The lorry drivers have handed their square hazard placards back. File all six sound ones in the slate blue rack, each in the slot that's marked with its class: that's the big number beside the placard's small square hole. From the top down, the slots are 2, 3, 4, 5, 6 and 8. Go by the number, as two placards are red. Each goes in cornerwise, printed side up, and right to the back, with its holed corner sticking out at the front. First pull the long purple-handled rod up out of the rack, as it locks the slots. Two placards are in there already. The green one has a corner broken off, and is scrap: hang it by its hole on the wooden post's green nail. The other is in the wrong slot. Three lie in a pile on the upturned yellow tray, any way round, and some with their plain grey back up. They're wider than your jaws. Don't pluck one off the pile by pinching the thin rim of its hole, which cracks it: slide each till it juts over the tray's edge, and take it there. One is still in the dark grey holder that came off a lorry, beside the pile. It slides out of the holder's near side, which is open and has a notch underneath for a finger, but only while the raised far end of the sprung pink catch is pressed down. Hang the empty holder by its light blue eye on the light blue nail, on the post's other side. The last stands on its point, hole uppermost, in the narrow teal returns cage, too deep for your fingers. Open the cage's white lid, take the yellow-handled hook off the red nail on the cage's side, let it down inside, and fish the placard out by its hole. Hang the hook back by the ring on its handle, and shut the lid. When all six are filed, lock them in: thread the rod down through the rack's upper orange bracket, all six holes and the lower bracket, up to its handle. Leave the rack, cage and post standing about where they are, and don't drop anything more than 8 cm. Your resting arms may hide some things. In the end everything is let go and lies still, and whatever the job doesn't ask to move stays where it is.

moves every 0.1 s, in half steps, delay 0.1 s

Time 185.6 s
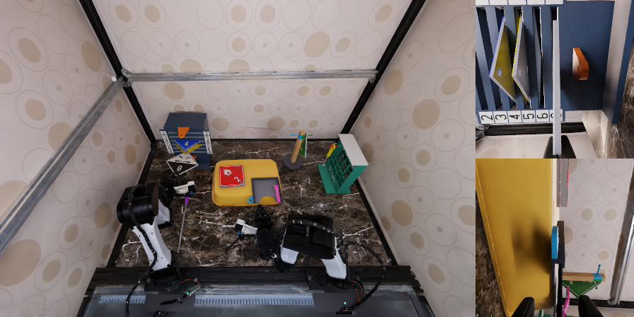C551 R519698344493506600500400506034 L424690390516503599499600497005

hold
L502502508500494500496
L503504518500488500496
L514502538500482500496
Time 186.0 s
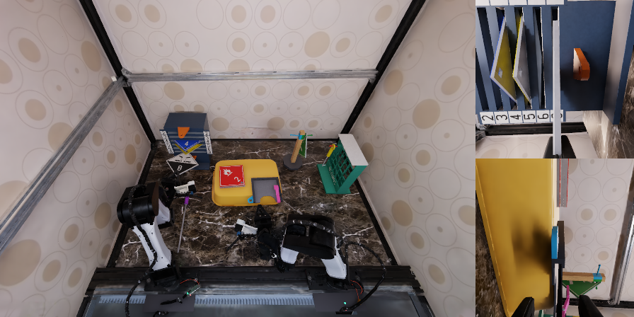C551 R519698344493506600500400506034 L425691391515503599499600497005

L520500551502478499496
L524504560501478498496
L520510561501478498496
L511510563501482498496
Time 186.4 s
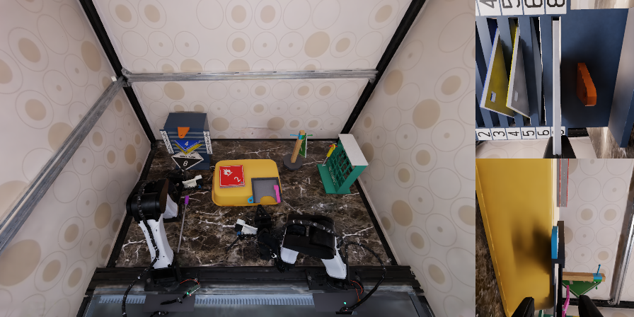C551 R519698344493506600500400506034 L432691400509500600498600500005

L505510565499484498496
L497510559498490499496
L495508551498494499496
L493506537
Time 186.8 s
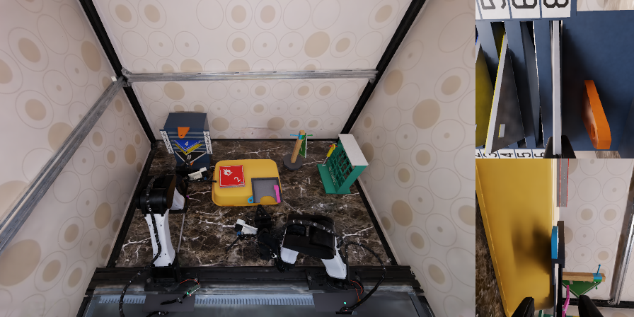C551 R519698344493506600500400506034 L434691410504498600499600502005

L495506528
L496506516
L498506509
L497506505
